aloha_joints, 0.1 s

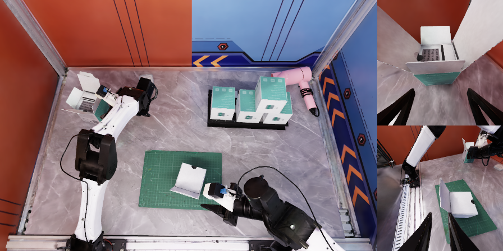R joints 46 44 36 -25 -26 -12, 133 -58 199, 21 84 -50, 96 -27 -6, 29. L joints -16 141 118 -63 -59 -85, 504 311 89, 28 82 -50, 95 -32 -1, 93. Camera 6 -14 950, 44 1 -90, 1 -100 -1
[-0.279, 2.452, 2.058, -1.101, -1.030, -1.478, 1.00, 0.810, 0.773, 0.623, -0.433, -0.450, -0.206, 0.31]

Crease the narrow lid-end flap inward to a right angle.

[-0.279, 2.452, 2.058, -1.101, -1.030, -1.478, 1.00, 0.865, 0.744, 0.624, -0.423, -0.394, -0.117, 0.32]
